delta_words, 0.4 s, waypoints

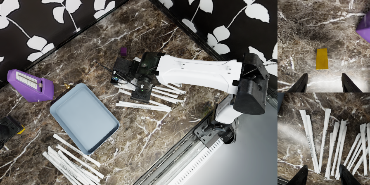R 14 676 212, -5 100 5, 23 -4 97, 59. L -489 699 67, -25 93 25, 71 0 70, 58. Camera 781, 0 96 30, 100 0 0

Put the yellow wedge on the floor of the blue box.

R right 2 up 3 near 15 tipnear 3 ccw 2 tipright 4 close 1 L right 0 tipaway 0 close 1
